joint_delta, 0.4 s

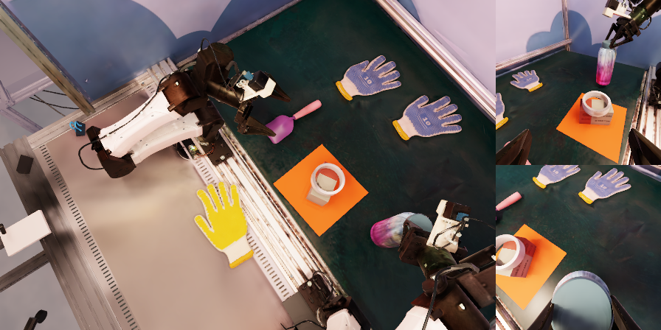R joints 2 54 54 -54 -27 -31, 243 -226 212, 52 46 -72, 65 -76 -1, 51. L joints -2 9 24 -31 52 13, 140 162 228, 54 -82 -18, -84 -55 0, 98. Camera -103 -73 898, 16 24 -96, 83 -56 0

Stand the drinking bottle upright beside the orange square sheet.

R491482431551495490459 L500500500500500500501
